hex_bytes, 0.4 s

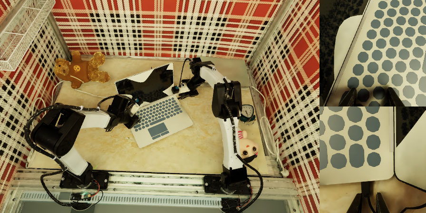R 146 876 623, -42 90 -4, -40 -15 90, 20. L -103 868 477, 43 79 43, 71 1 -71, 40. Camera 892, 2 85 53, 100 -3 0

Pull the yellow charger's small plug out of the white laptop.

86B7FB82781681C7D9C9B80080080080080080092D
